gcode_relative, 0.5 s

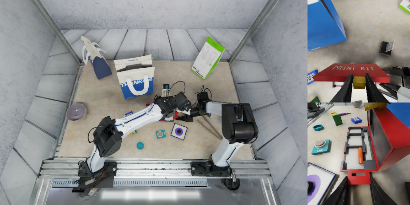R 306 -149 12, 2 84 -55, 100 -3 0, 46. L 339 -60 118, 58 2 -82, 0 -100 -2, 26. Camera 0 0 850, 43 0 -90, 0 -100 0

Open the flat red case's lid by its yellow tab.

T1 G91 G1 X0.0 Y0.0 Z0.0 A0.0 B0.0 C0.0 S0.0
T2 G91 G1 X31.2 Y-1.0 Z-6.8 A0.0 B2.3 C0.1 S24.5
